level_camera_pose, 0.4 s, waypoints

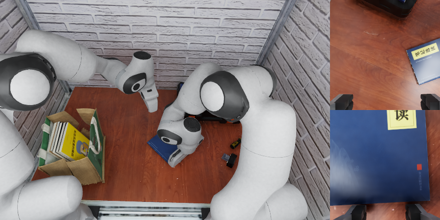R 119 874 410, -1 100 0, 74 1 67, 43. L -75 705 618, 0 100 0, 42 0 -91, 77. Camera 891, 2 78 63, 100 -3 0
R530718352499600500574501567043 L481676405500600500542500409077

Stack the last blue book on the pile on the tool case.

R531707351500600500574500567038 L481676405500600500542500409078
